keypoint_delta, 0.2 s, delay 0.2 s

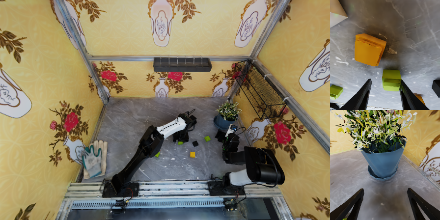R 434 808 471, 30 36 89, 94 7 -34, 92. L 103 861 423, -7 100 -7, 100 7 3, 57. Camera 885, 0 77 64, 100 0 0

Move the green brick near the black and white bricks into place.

L502502500511496514519506511
